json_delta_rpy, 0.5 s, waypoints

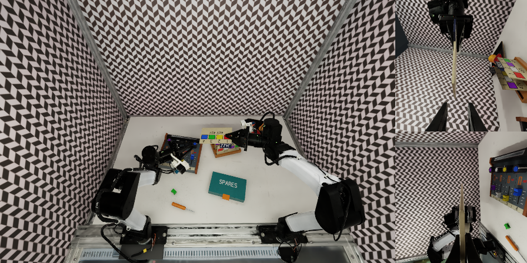R 345 -71 276, 33 93 -18, -5 -18 -98, 4. L 319 101 240, 35 -93 12, -7 -16 -99, 24. Camera -123 71 879, 64 0 -77, -1 -100 0

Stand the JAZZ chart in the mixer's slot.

{"right": {"position": {"x": -0.3, "y": -0.1, "z": -0.9}, "rotation": {"roll": -0.4, "pitch": -0.3, "yaw": 0.0}, "grip": 0.00}, "left": {"position": {"x": -2.5, "y": 2.4, "z": 8.1}, "rotation": {"roll": -0.3, "pitch": -0.5, "yaw": 0.1}, "grip": 0.27}}
